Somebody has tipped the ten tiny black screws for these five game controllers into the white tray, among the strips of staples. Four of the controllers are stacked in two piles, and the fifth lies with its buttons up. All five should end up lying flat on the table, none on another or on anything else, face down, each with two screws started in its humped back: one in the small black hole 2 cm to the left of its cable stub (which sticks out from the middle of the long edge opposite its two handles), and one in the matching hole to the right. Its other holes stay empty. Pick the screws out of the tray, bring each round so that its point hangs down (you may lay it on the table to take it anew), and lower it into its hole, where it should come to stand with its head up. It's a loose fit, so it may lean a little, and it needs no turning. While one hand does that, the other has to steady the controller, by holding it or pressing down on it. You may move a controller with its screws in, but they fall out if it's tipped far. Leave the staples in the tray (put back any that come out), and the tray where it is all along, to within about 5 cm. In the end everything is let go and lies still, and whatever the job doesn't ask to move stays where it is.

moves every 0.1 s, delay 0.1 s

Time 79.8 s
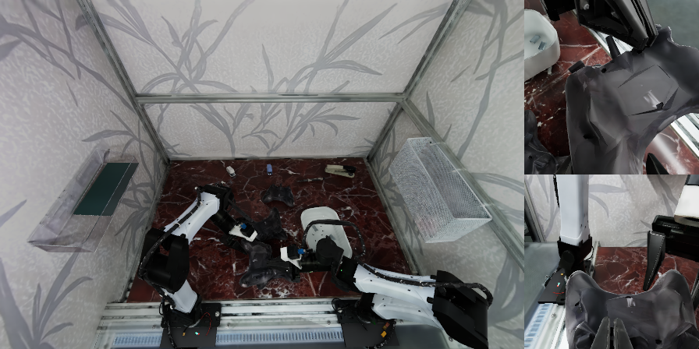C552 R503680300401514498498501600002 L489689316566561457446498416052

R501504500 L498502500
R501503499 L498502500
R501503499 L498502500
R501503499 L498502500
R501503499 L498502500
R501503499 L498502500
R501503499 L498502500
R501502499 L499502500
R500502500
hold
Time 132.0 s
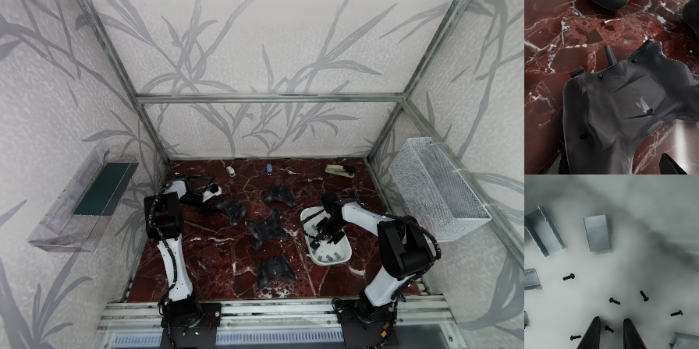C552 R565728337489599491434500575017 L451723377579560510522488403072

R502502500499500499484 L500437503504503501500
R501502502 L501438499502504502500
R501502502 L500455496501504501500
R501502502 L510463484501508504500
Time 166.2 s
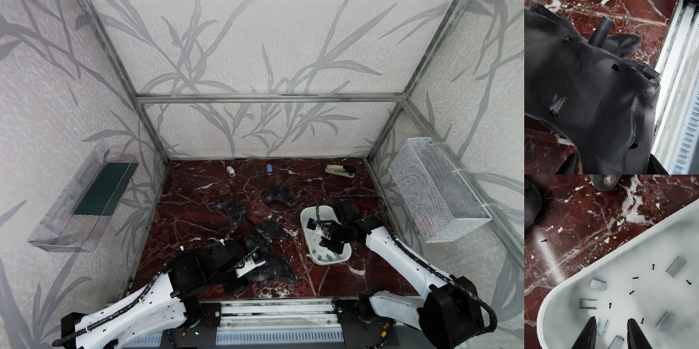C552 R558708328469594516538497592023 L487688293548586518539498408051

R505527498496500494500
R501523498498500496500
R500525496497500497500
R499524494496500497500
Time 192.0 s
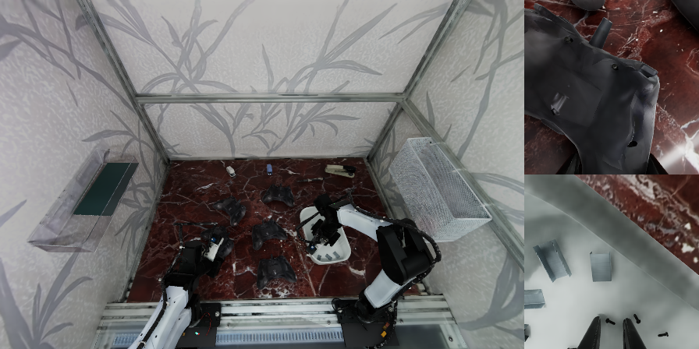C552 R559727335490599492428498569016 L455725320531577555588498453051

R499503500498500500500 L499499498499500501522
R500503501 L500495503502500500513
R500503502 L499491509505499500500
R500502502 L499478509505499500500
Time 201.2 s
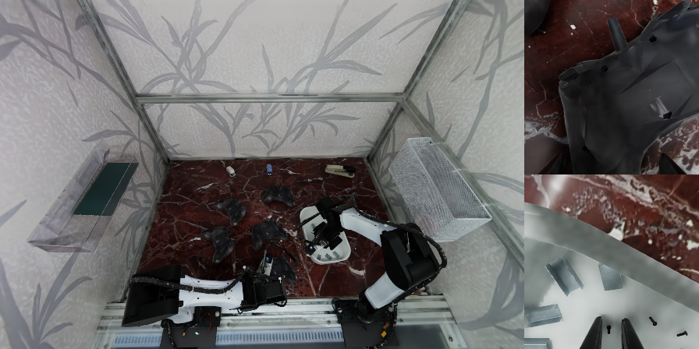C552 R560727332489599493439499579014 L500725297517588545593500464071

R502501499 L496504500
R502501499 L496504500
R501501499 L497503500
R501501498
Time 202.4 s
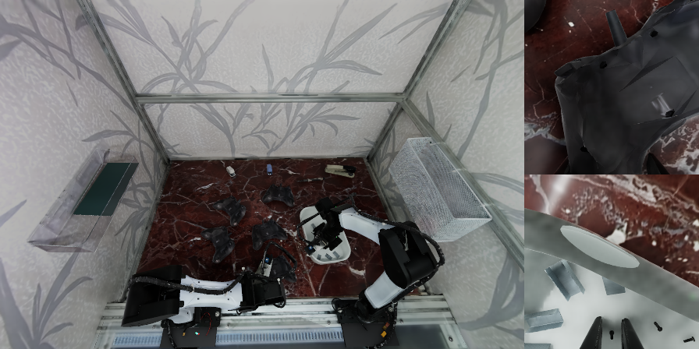C552 R560728331489599491440501580014 L499726297518587545593501463053

hold
L501484501500500500490
L501469501
L502455501500502499490
L504461501501502496490
L504460500500502497490
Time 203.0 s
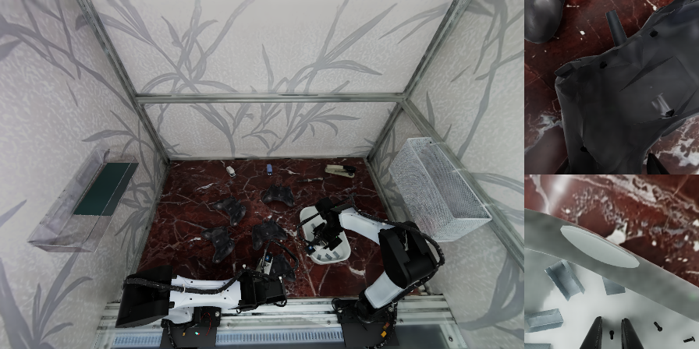C552 R560728331489599491440501580014 L499718297516588545593503462053

L501462499500503499490
L502454500500503499490
L504461500500503497490
L503460501500506497490
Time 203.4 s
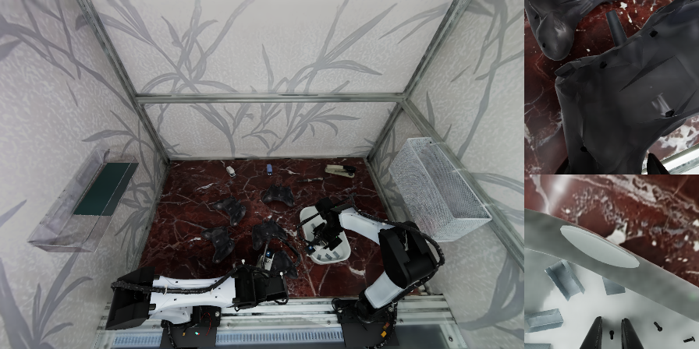C552 R560728331489599491440501580014 L499707297516588546592503461053

L500461502499509498490
L501462502499509497490
L503466504499515495490
L503473504499521496490
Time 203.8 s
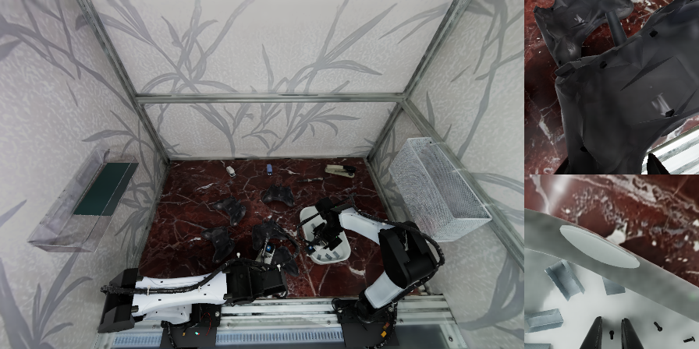C552 R560728331489599491440501580014 L498697298519587545589504455053

L503480506499526497490
L506482506499530496490
L509485505499532494490
L512487504499533493490
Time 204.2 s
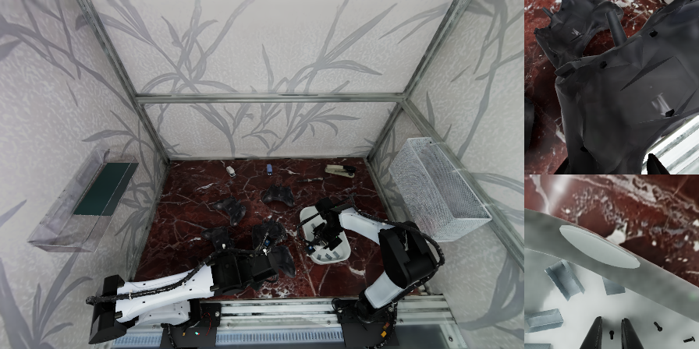C552 R560728331489599491440501580014 L495693302524589539579505439053

L514489503500534492490
L516489503500535491490
L517489503501536490490
L517487504501536489490
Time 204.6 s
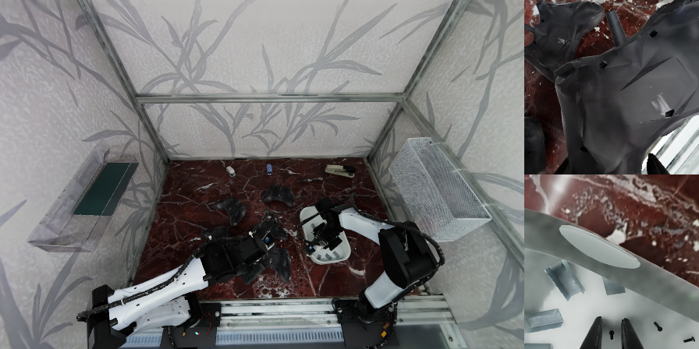C552 R560728331489599491440501580014 L492692305531591529561504421053

L518486503501536488490
L519486504501537488490
L520485504501537488490
L520483504501537487490
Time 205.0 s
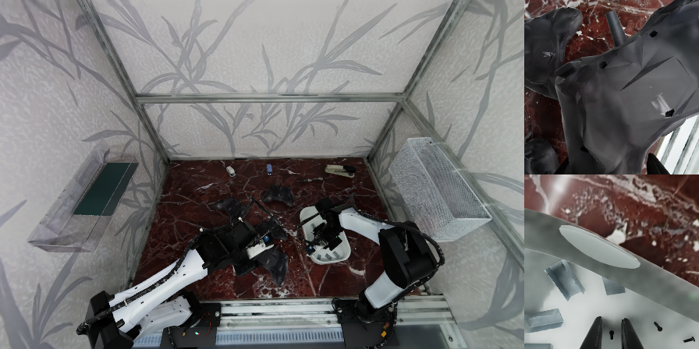C552 R560728331489599491440501580014 L491693308537591517538501408053

L519481504502537486490
L518481503502537486490
L517482502501537486490
L516482502500536487490
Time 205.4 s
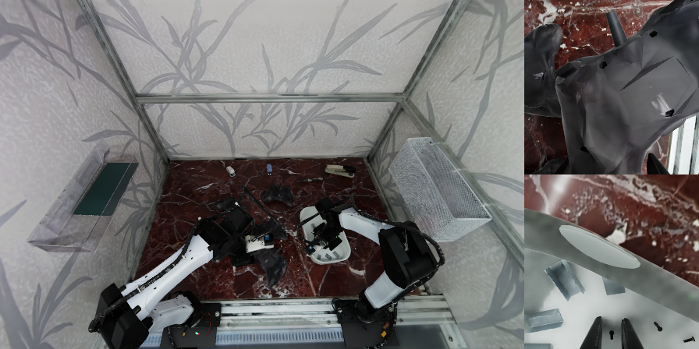C552 R560728331489599491440501580014 L491693311541591504511500401053

L514483502500535486490
L513483501499535486490
L511484499498535487490
L511484499498534487490
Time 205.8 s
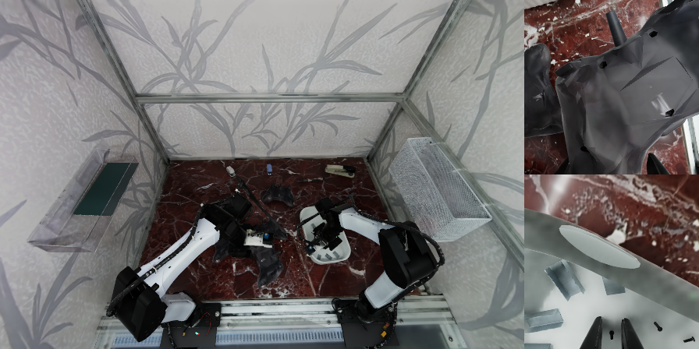C552 R560728331489599491440501580014 L491692315542591492482499402053

L512485495497526487490
L510486493496523487490
L509487493495523488490
L510487494495520488490
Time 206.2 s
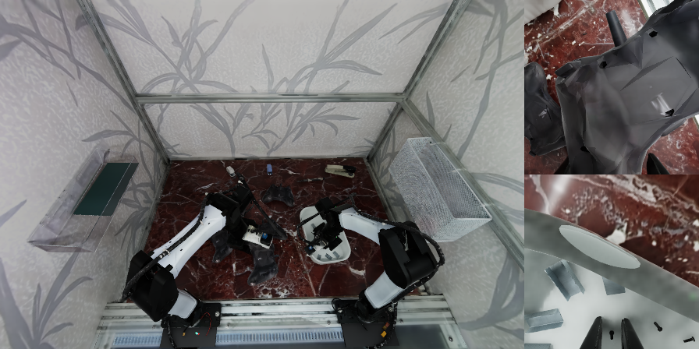C552 R560728331489599491440501580014 L490691318539590482457501409053

L509487496495521488490
L508487494494522488490
L508487494493519489490
L508488491493512489490
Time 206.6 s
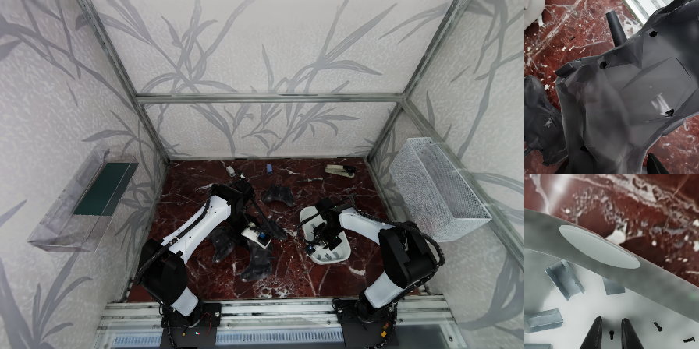C552 R560728331489599491440501580014 L490691320535590475440502420053

L508488487492507490490
L508488486492503490490
L510488488492501490490
L510489489492500491490
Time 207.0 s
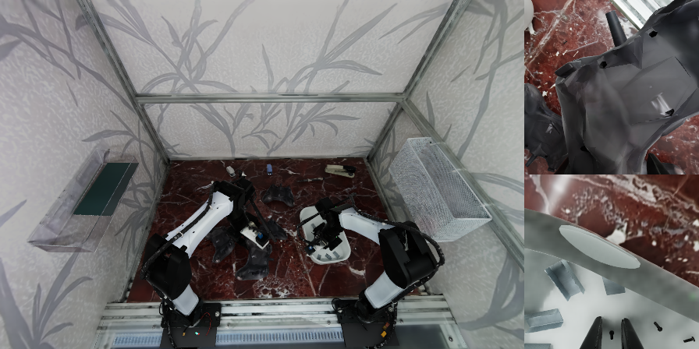C552 R560728331489599491440501580014 L490691320534590472433502426053

L510489490493499491490
L510491492494499492490
L509493494495499494490
L507495496497499495490
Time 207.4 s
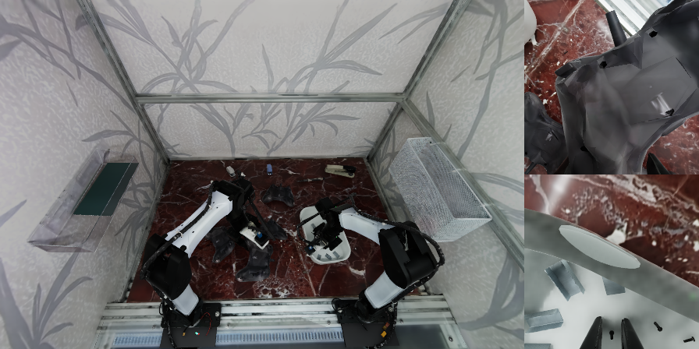C552 R560728331489599491440501580014 L491689319538587468433502426053

L505497498498499497490
L503499499
hold
hold
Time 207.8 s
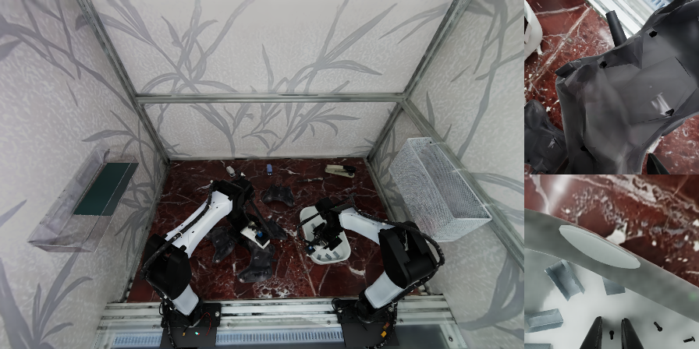C552 R560728331489599491440501580014 L492688318541585466434503425053

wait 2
R500495500502500501500
R500490500504500501500
R501491500504500501500
R501492501
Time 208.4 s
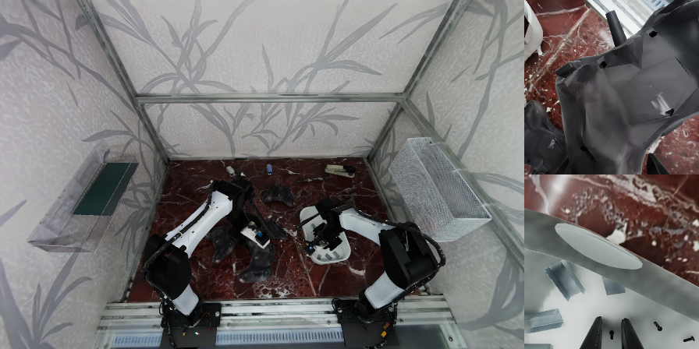C552 R560728331489599492440500580014 L492688318541585466434503425053

R501492501
R501492501
R501495501500500500500
R501497501
R501497501
R501497501
R501497501
R501497501
R501499501498500499500
R501501501
hold
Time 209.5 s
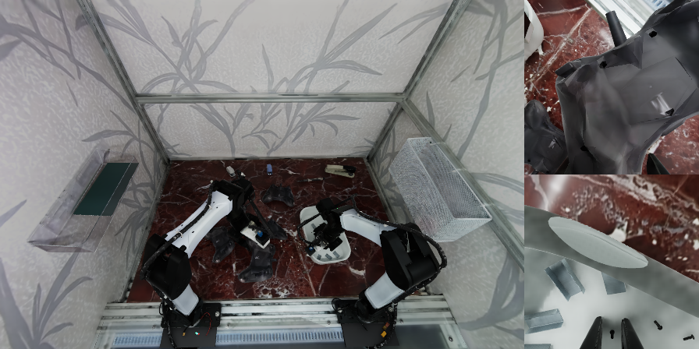C552 R561728331489599493440499580014 L493688318541585466434503425052

hold
hold
hold
hold
hold
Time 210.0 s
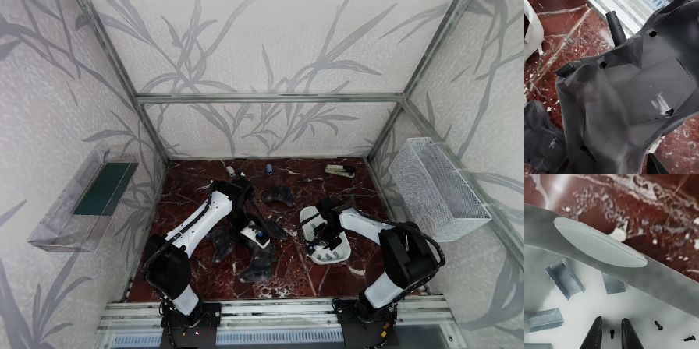C552 R561728331489599491440500580014 L493688318541585466434503425052

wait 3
R500500500
R500499500
R500499500501500500487
R500499500501500500487
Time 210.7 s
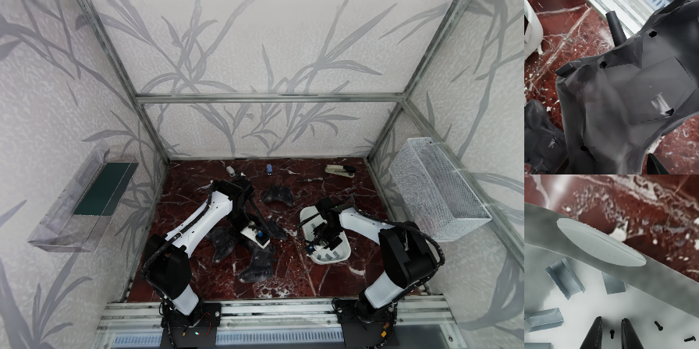C552 R561728332489599491440501580009 L492688318541585466434502425052

hold
R500499498
R500499498
R500499498
R500499498
R500499498
R500492498
R499486498
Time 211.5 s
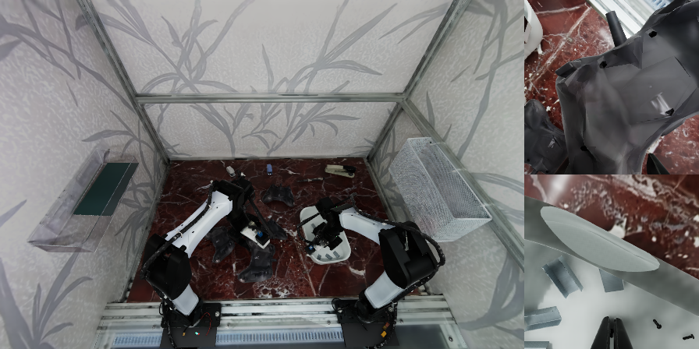C552 R561728332490599492440500580002 L492688318541585467434502425052

R499486498
R499487500
R497489502
R497490503
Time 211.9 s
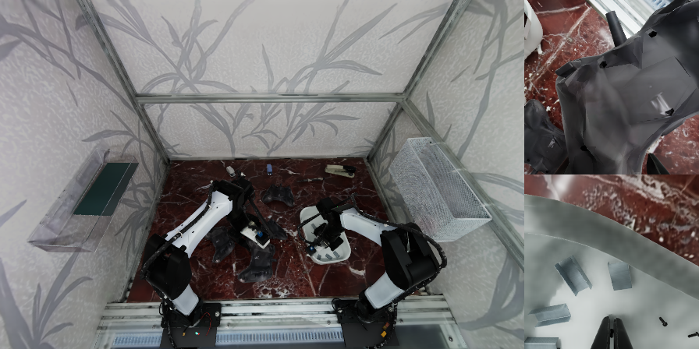C552 R562727331491599491440502580002 L492688318541585467434502425052

R497490504
R496490504
R496491504
R497494503
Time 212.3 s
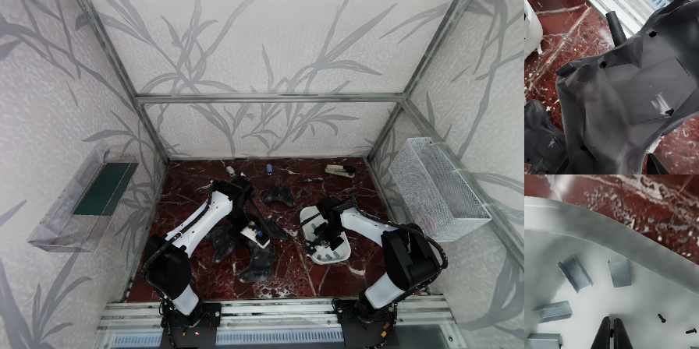C552 R561725331491599491440501580002 L492688318541585467434502425052

R498497501
hold
hold
hold
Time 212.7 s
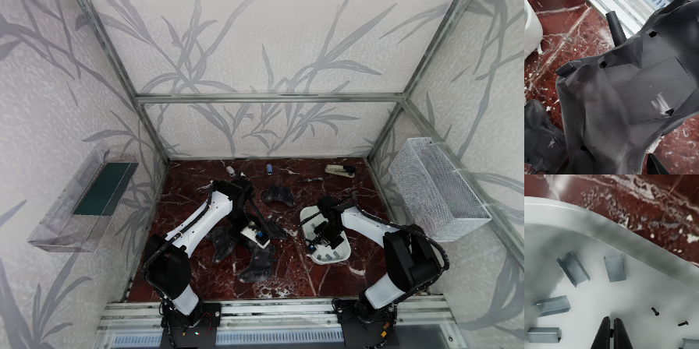C552 R561724331490599492440501580002 L492688318541585467434502425052

hold
R499478500499501503499
R498455500499502505500
R491443494498505512499
R486444484495508516499
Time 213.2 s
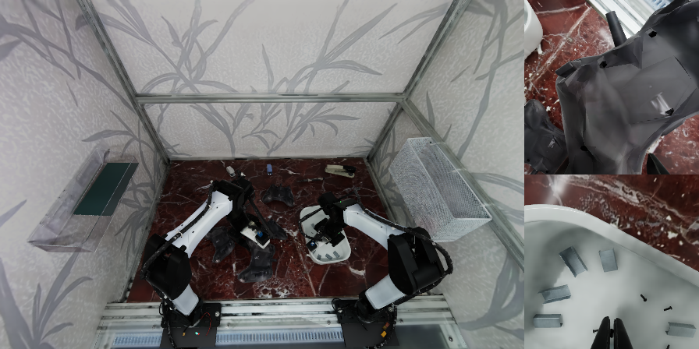C552 R560716333487599494441497580002 L492688318541585467434502425052

R481460471490509520499
R476472468488510521499
R472478470489511523499
R470480472490512524499
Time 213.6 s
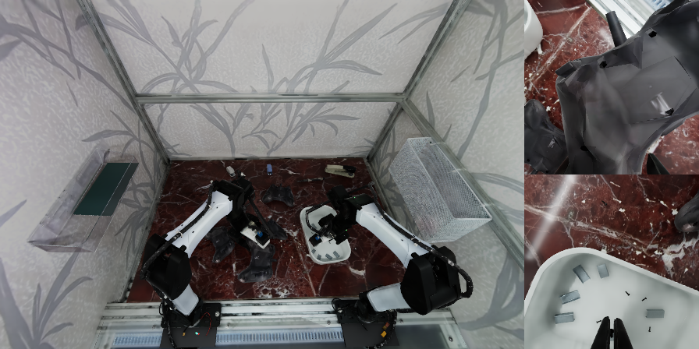C552 R555702328468595493449489585002 L492688318541585467434502425052

R469482471490513525500
R468483472490513525499
R467482476491513526500
R465481479492512526500
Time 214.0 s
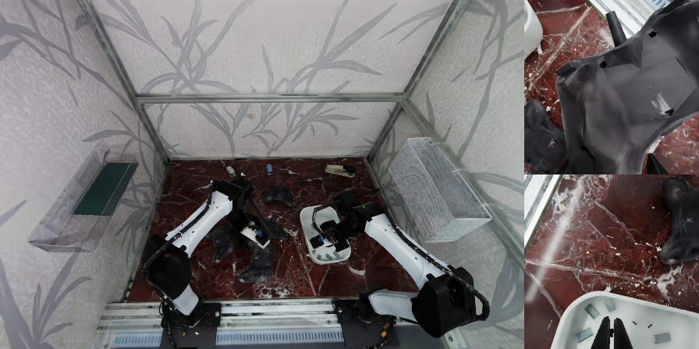C552 R548695320447585491462486592002 L492688318541585467434502425052

R464480481493512527500
R464479483493512527500
R465477484493513528500
R464475486493513528499
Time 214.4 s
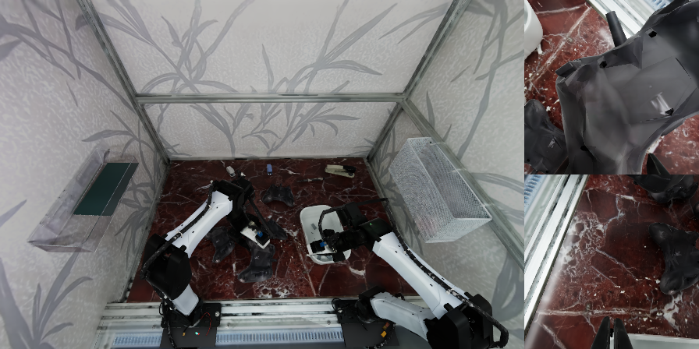C552 R541690311429570494477485596002 L492688318541585467434502425052

R464474487493513528500
R464472489494513528500
R465471491494513529499
R465469493494514529499
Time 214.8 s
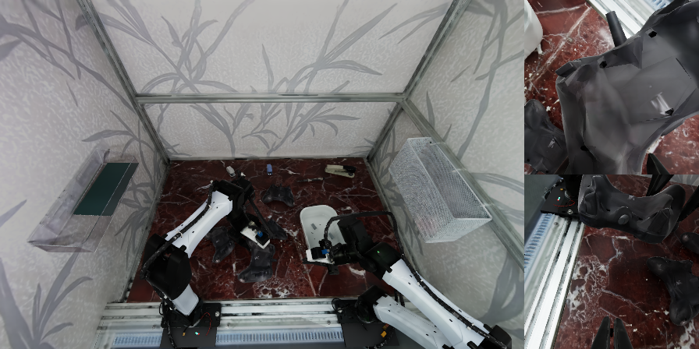C552 R532685303414552498491488599002 L492688318541585467434502425052

R465468496495515528499
R468467502497516526500
R473468508498516523500
R476472514500515520499
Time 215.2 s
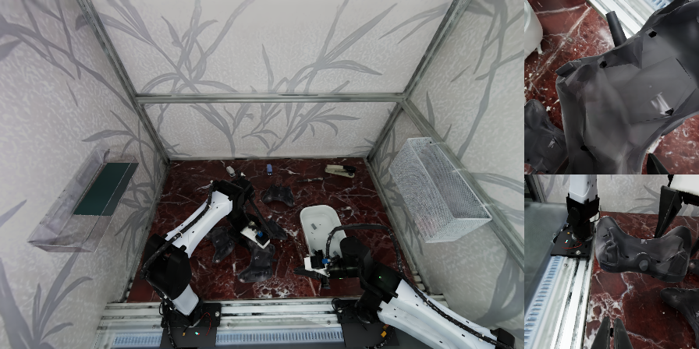C552 R524681295406533501500495600002 L492688318541585467434502425052

R479475516501514518500
R480479515503511516500
R483481514503510514500
R485481513504509514500
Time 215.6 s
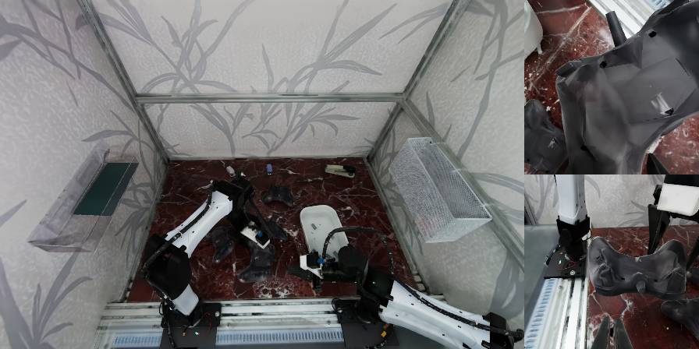C552 R518680295403525508508500600002 L492688318541585467434502425052

R487479511504508514500
R487480509505507514499
R487480508504506513499
R490481508505505513500
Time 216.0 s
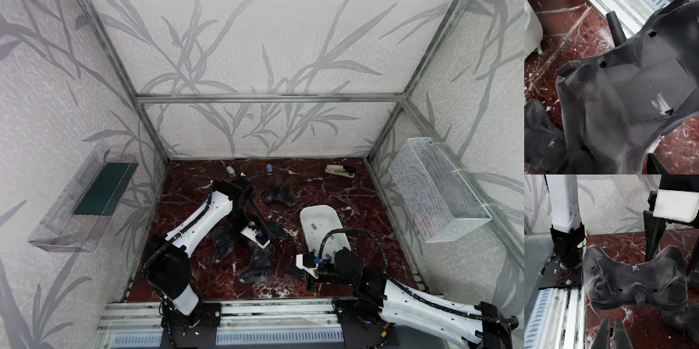C552 R515680296403521511512501599002 L492688318541585467434502425052

R493480508505505512499
R496481507505504511499
R497480505505503510500
R498482505505503509499
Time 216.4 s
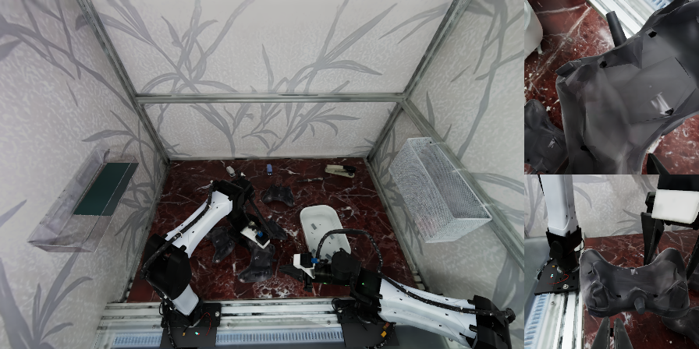C552 R513680296403519513514501599002 L492688318541585467434502425052

R498483505504503509499
R498484504504502508500
R498484503504501507500
R498485502503500506499
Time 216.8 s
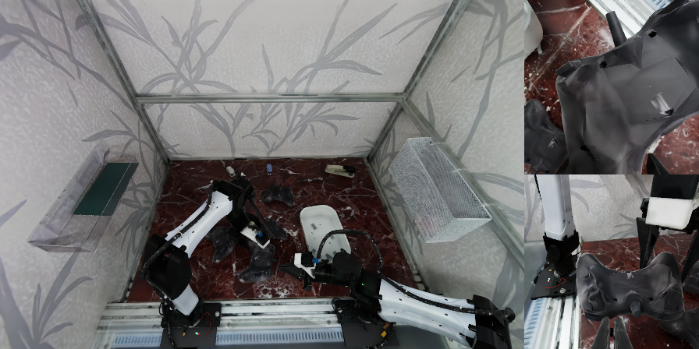C552 R513679297403516516516501599002 L492688318541585467434502425052

R498489501503500505500
R499492501502500503499
R499496500
R500500500
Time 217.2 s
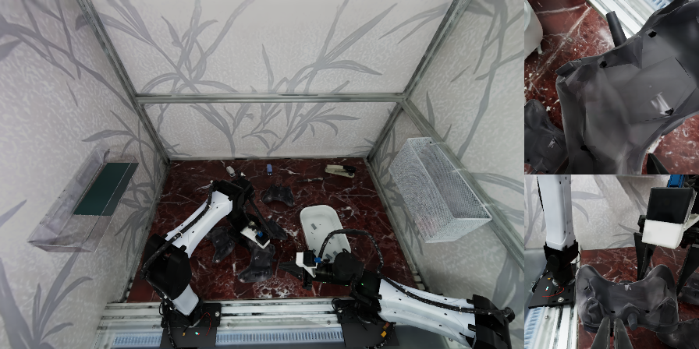C552 R513676298402511516516499599002 L492688318541585467434502425052

hold
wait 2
R494493503502501503499
R489485506503502507499
R484484506503502507499
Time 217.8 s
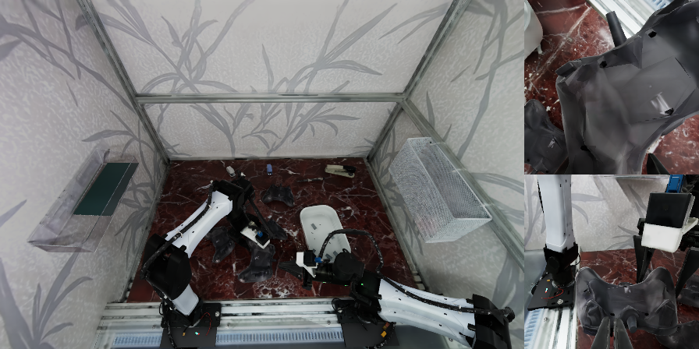C552 R512675298402510517517498599002 L492688318541585467434502425052

R483485506503501506500
R484487504502501504499
R487484504502500504499
R488485502501500504500
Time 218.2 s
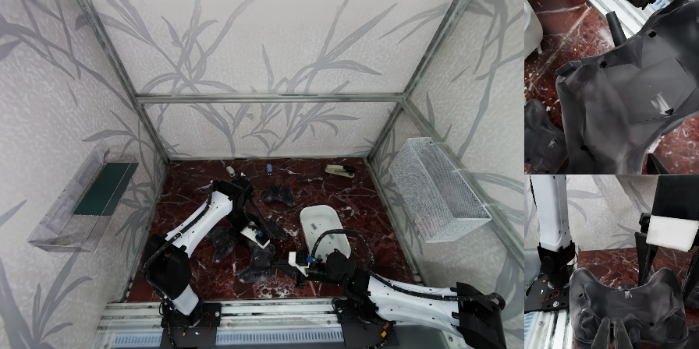C552 R507678299402511517517498599002 L492688318541585467434502425052

R490489502501500502499
R492490502
R494491502500500502499
R495493502500500502500
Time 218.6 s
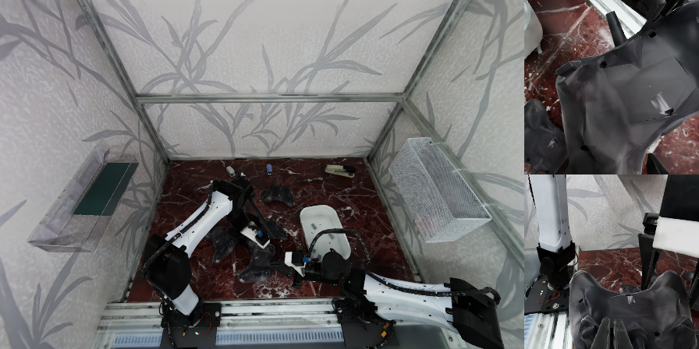C552 R505678299402511516516498599002 L492688318541585467434502425052

R495496502500500501499
R496496502
R497496502
R497496501
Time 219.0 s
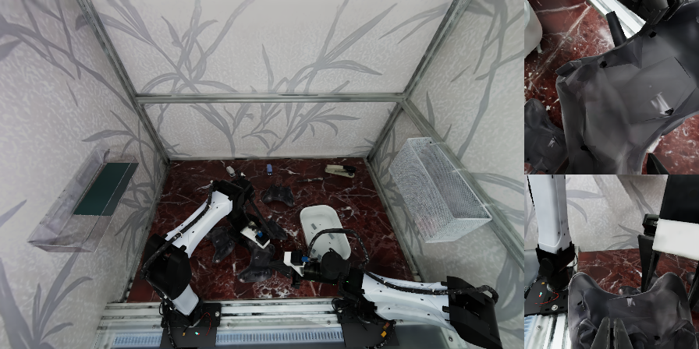C552 R505678299402511516516498599002 L492688318541585467434502425052

R498496501
R498496501
R498496501
R498496501
R498496501
R498496501
hold
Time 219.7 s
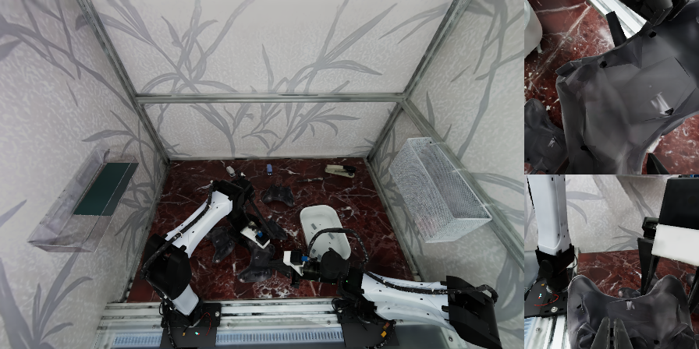C552 R504677299402510516516498599002 L492688318541585467434502425052

hold
R500502500
R501502500
hold
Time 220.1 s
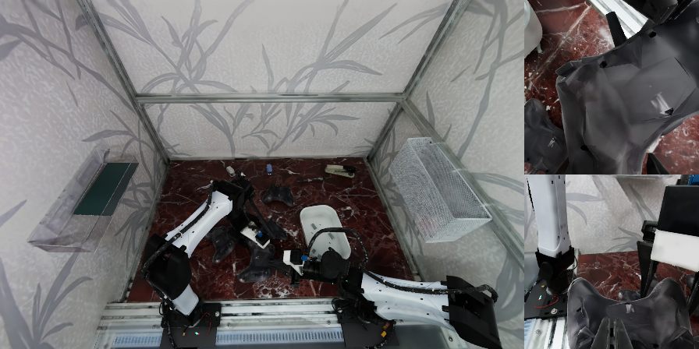C552 R504677299402510516516498599002 L492688318541585467434502425052

hold
hold
hold
hold
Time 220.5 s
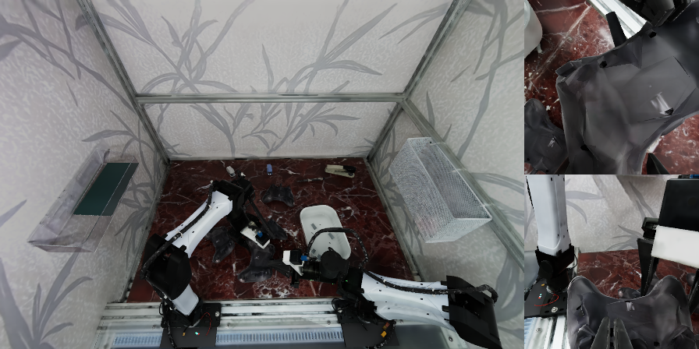C552 R504677299402511516516499599002 L492688318541585467434502425052

R500501499500500499499
R500502500
R500503500499500499499
R500504500
R500505500499500499500
R500507500
R500506500
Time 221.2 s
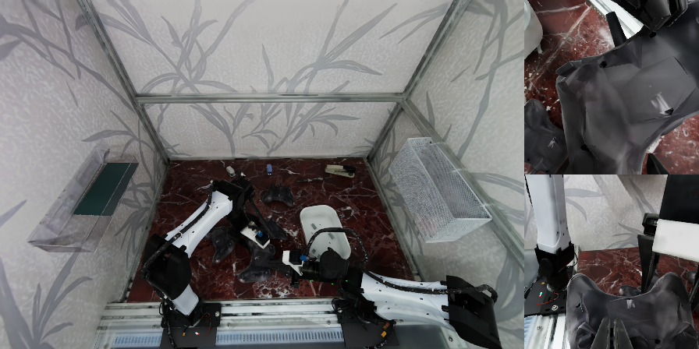C552 R504678299402512516516499599002 L492688318541585467434502425052

R500506500
R500504500
R501503500
R501503500
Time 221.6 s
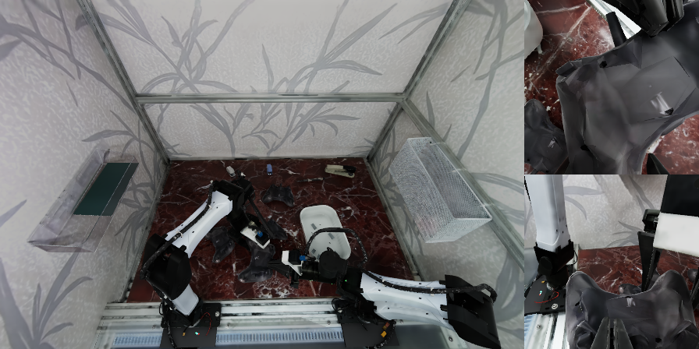C552 R504679299402513516516500599002 L492688318541585467434502425052

R501503500
R501503500
R501502500
R501503500
R501503499
R501503499
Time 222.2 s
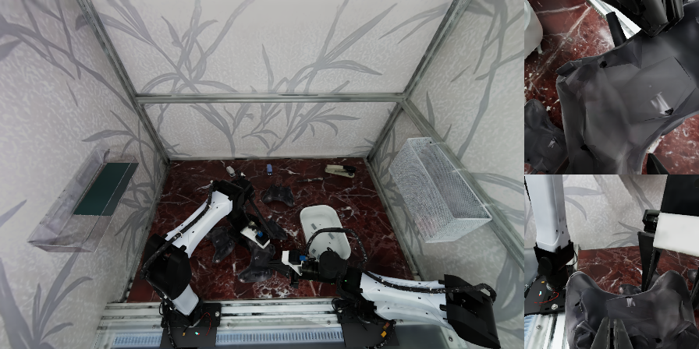C552 R504679299402512516516500599002 L492688318541585467434502425052

R500502500
R500502500
R500502500
R501499500
R501496500500500500500
R501498499
R501499499
R501501500500500499499
R501502500
R501502499
R501502499
R501502500
hold
R501502499
R500502499
hold
R501502500
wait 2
R501502500
R501502500499500498500
R501502500
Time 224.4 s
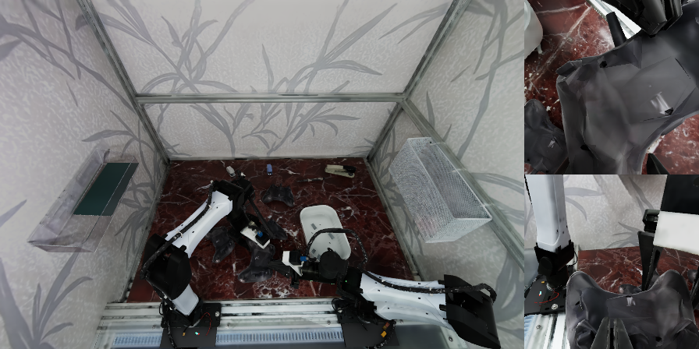C552 R504679299402512516516499599002 L492688318541585467434502425052

R500502499
R500502500
hold
hold
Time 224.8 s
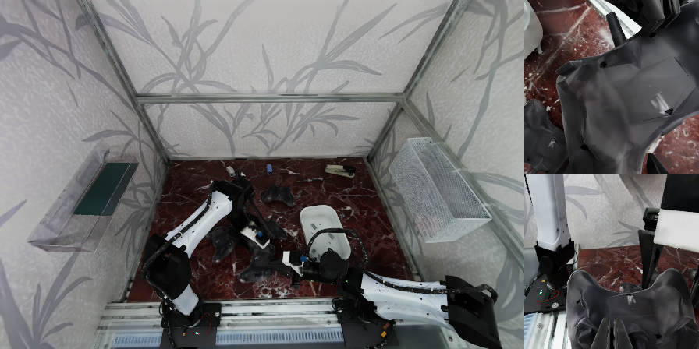C552 R504679299402513516516500599002 L492688318541585467434502425052

hold
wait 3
R499499500500500500499
R499496500501500501499
R499498500
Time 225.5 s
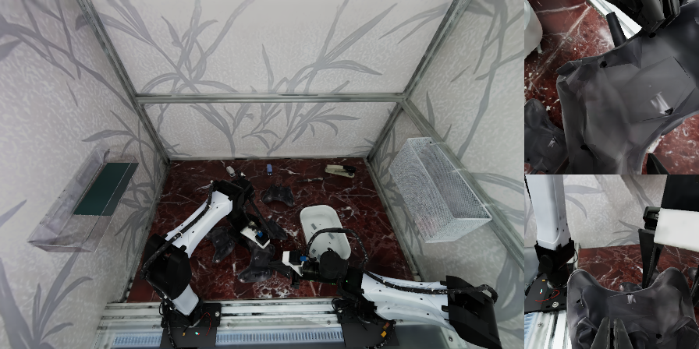C552 R504680299402514516516500599002 L492688318541585467434502425052

R499500501500500500499
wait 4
R499497500501500501500
R499494500
R499491500501500503500
R499489501502500503500
R499489501502500504500
R499489500502500504499
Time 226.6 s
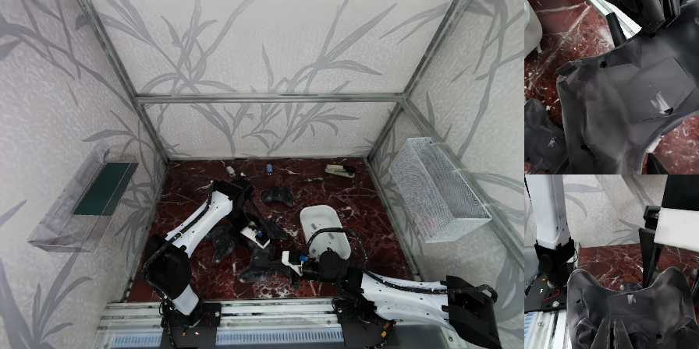C552 R504680299402514516516500599002 L492688318541585467434502425052

R499489500502500504499
R499489500502500504500
R499489501502500504499
R499489501502500504500
R499489501502500504499
R499489500502500504500
R499489500502500504499
R499490501502500503500
R500490501502500503500
R500492501501500503499
R500493500
